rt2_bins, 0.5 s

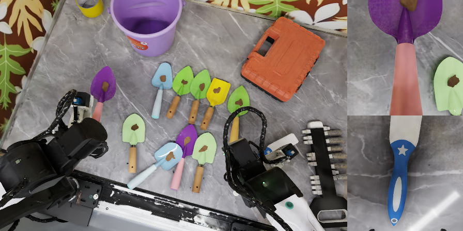R 201 -221 83, 29 -30 -91, -65 -76 4, 47. L 195 239 150, 54 11 -84, 15 -99 -3, 25. Camera 146 3 756, 21 6 -98, 25 -97 0

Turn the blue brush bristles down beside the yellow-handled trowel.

0 125 133 123 100 100 130 129 128 128 128 128 128 128 255
